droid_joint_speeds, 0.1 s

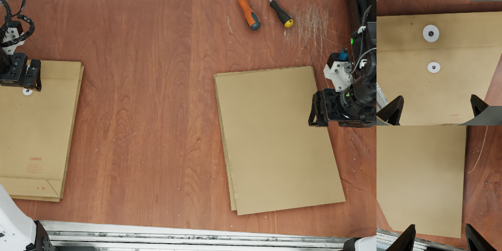R joints 2 95 72 -68 -10 -2, 288 -269 111, -3 17 -98, 6 -98 -17, 65. L joints 16 119 97 -71 0 19, 373 408 84, -4 -1 -100, -6 -100 1, 93. Camera -1 -1 878, 34 3 -94, 2 -100 -2

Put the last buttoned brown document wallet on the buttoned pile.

[0.01, 0.00, 0.00, 0.00, 0.00, 0.00, 0.30, -0.01, 0.00, 0.03, -0.03, -0.01, -0.01, 0.00]
